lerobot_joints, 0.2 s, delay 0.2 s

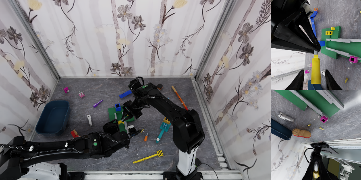R joints 34 106 94 -66 -38 77, 263 -3 187, -22 60 -77, -68 -66 -31, 7. L joints -73 79 54 -31 -53 28, 224 39 198, 87 -10 -49, -50 -15 -85, 35. Camera -128 -65 903, 64 0 -77, 0 -100 0
{"right_j1.pos": 33.9, "right_j2.pos": 106.0, "right_j3.pos": 93.8, "right_j4.pos": -66.3, "right_j5.pos": -38.5, "right_j6.pos": 77.3, "right_grip.pos": 8, "left_j1.pos": -72.9, "left_j2.pos": 79.5, "left_j3.pos": 54.1, "left_j4.pos": -30.8, "left_j5.pos": -52.9, "left_j6.pos": 27.6, "left_grip.pos": 39}

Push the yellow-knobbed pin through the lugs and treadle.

{"right_j1.pos": 33.9, "right_j2.pos": 106.0, "right_j3.pos": 93.8, "right_j4.pos": -66.3, "right_j5.pos": -38.5, "right_j6.pos": 77.3, "right_grip.pos": 0, "left_j1.pos": -73.1, "left_j2.pos": 79.5, "left_j3.pos": 53.7, "left_j4.pos": -29.7, "left_j5.pos": -52.4, "left_j6.pos": 27.8, "left_grip.pos": 38}
